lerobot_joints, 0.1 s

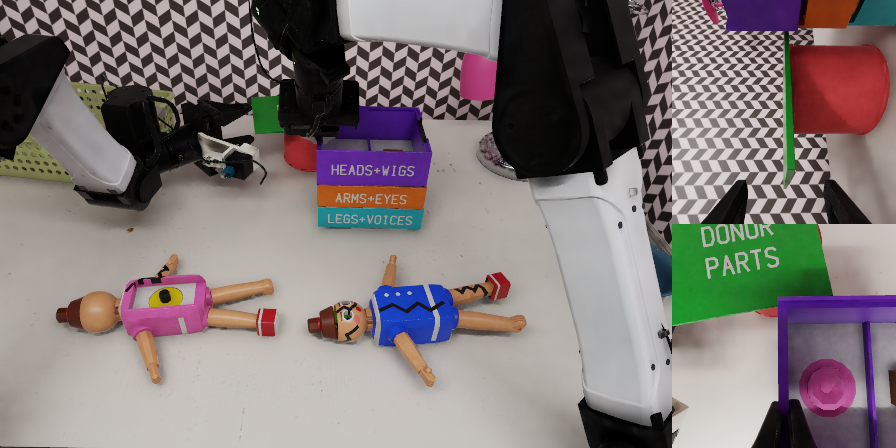R joints 37 124 113 -54 19 34, 448 -34 130, 51 -2 -86, -3 -100 1, 6. L joints -12 136 72 63 38 90, 544 87 94, 64 -76 -2, -2 1 -100, 50. Camera -157 -24 480, 76 -5 -65, -4 -100 3
{"right_j1.pos": 37.1, "right_j2.pos": 123.9, "right_j3.pos": 113.5, "right_j4.pos": -53.8, "right_j5.pos": 19.1, "right_j6.pos": 34.3, "right_grip.pos": 6, "left_j1.pos": -11.6, "left_j2.pos": 135.6, "left_j3.pos": 71.7, "left_j4.pos": 63.3, "left_j5.pos": 38.2, "left_j6.pos": 90.3, "left_grip.pos": 53}

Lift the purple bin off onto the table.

{"right_j1.pos": 37.1, "right_j2.pos": 124.3, "right_j3.pos": 117.4, "right_j4.pos": -58.1, "right_j5.pos": 19.2, "right_j6.pos": 34.2, "right_grip.pos": 0, "left_j1.pos": -11.6, "left_j2.pos": 135.6, "left_j3.pos": 71.7, "left_j4.pos": 63.3, "left_j5.pos": 38.2, "left_j6.pos": 90.3, "left_grip.pos": 53}
